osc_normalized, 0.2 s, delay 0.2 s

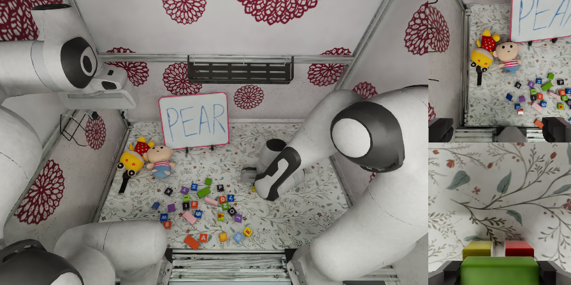R 321 -159 53, 0 0 -100, -2 -100 0, 60. L 331 374 466, 0 0 -100, 1 -100 0, 78. Camera -125 62 888, 64 -1 -77, 0 -100 0

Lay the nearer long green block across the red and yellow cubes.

[0.007, 0.001, -0.017, 0.000, 0.000, 0.000, -0.27, 0.000, 0.000, 0.000, 0.000, 0.000, 0.000, -1.00]
